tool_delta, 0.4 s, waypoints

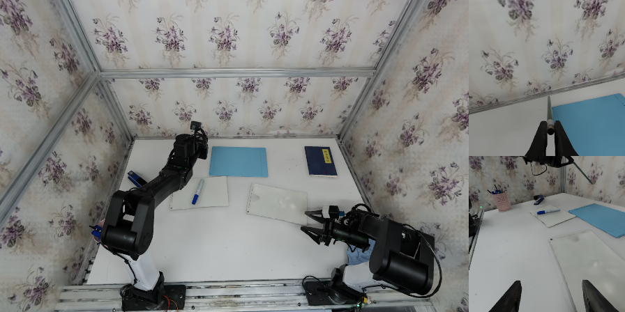R 273 770 347, -90 14 41, 42 9 90, 60. L -128 658 650, 18 26 95, 98 6 -21, 5. Camera 882, 1 76 65, 100 -2 0

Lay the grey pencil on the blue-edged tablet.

R500500500500500500501 L451604521476523497498
